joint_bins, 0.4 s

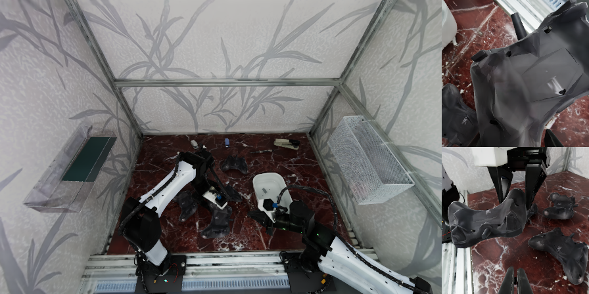R joints 43 37 19 -2 -26 -4, 145 -61 194, 31 91 -29, 93 -34 -10, 2. L joints -30 97 84 -84 32 104, 196 86 174, -35 -40 -85, -73 68 -2, 52. Camera -82 64 912, 62 -2 -79, -2 -100 0

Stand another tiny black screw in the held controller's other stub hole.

135 150 122 168 125 127 0 128 128 128 128 128 128 31
